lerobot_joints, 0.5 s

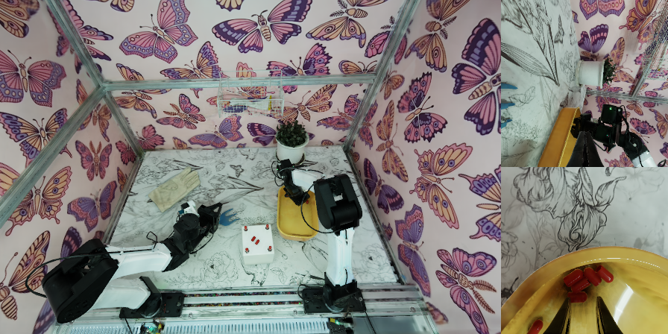R joints 16 119 80 -47 23 75, 395 -257 24, 17 -34 -92, -86 -50 3, 25. L joints -43 77 18 46 -15 -93, 297 83 153, 86 -46 -22, 20 -11 97, 0. Camera -134 -38 874, 65 0 -76, -2 -100 -2
{"right_j1.pos": 16.3, "right_j2.pos": 118.9, "right_j3.pos": 79.9, "right_j4.pos": -46.8, "right_j5.pos": 23.1, "right_j6.pos": 74.5, "right_grip.pos": 27, "left_j1.pos": -43.0, "left_j2.pos": 76.8, "left_j3.pos": 17.8, "left_j4.pos": 45.9, "left_j5.pos": -14.5, "left_j6.pos": -92.8, "left_grip.pos": 0}

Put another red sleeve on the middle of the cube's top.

{"right_j1.pos": 16.3, "right_j2.pos": 119.7, "right_j3.pos": 79.5, "right_j4.pos": -44.8, "right_j5.pos": 23.2, "right_j6.pos": 74.4, "right_grip.pos": 27, "left_j1.pos": -43.0, "left_j2.pos": 76.8, "left_j3.pos": 17.8, "left_j4.pos": 45.9, "left_j5.pos": -14.5, "left_j6.pos": -92.8, "left_grip.pos": 0}
